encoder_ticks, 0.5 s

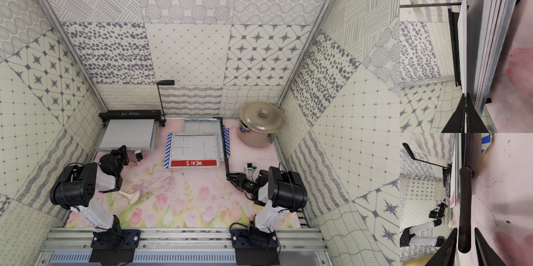R joints -16 99 12 49 -66 43, 274 -220 42, 55 79 -27, -1 -32 -95, 32. L joints 9 100 24 66 5 94, 417 358 105, 98 7 -18, -19 2 -98, 2. Camera -121 -52 888, 64 -1 -77, 0 -100 1
1869,3177,2179,2600,1296,2535,32,2151,3191,2322,2800,2101,3116,2

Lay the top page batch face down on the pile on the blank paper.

1869,3177,2179,2600,1296,2535,31,2153,3182,2318,2789,2103,3112,18
